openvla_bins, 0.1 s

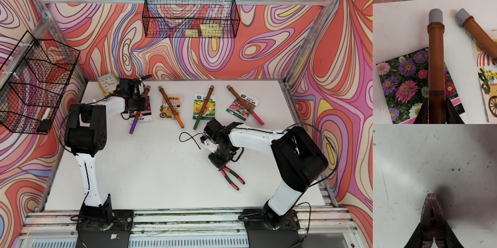R 139 169 895, -4 57 82, 76 -52 40, 25. L -225 -99 1042, 15 -6 99, 98 10 -15, 19. Camera 854, 1 -57 -82

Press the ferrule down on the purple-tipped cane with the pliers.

127 128 128 127 128 128 0 128 130 130 128 128 128 0
